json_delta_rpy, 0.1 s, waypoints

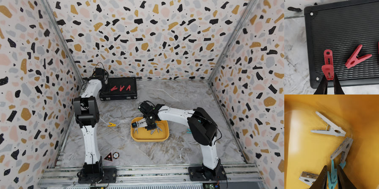R 289 25 33, 15 18 -97, 95 26 19, 18. L 559 331 96, 48 2 -88, -4 -100 -4, 12. Camera -134 80 879, 64 -3 -77, -2 -100 2

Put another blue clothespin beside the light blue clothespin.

{"right": {"position": {"x": 2.0, "y": -0.9, "z": -13.0}, "rotation": {"roll": -1.0, "pitch": -0.1, "yaw": 0.5}}, "left": {"position": {"x": -2.6, "y": 0.3, "z": -7.8}, "rotation": {"roll": 0.0, "pitch": 0.7, "yaw": -0.1}, "grip": 0.08}}
